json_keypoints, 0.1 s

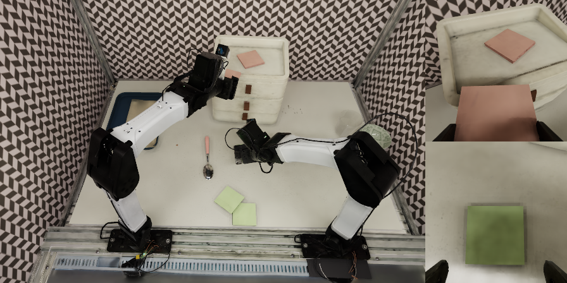R 312 -57 49, 52 11 -84, 20 -98 0, 93. L 446 44 281, 81 -35 -47, -39 -92 -1, 76. Camera -198 47 859, 57 4 -82, 3 -100 -2
{"right": {"points": [249.5, -70.4, 150.0, 301.3, -1.9, 48.9, 323.6, -112.8, 48.5]}, "left": {"points": [348.4, 85.4, 337.0, 427.0, 0.0, 280.3, 464.8, 88.0, 280.9]}}

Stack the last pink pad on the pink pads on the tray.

{"right": {"points": [247.4, -67.7, 150.6, 302.8, -0.4, 50.4, 323.4, -112.0, 51.2]}, "left": {"points": [374.4, 72.8, 355.9, 455.4, -4.0, 304.0, 482.3, 43.9, 304.1]}}
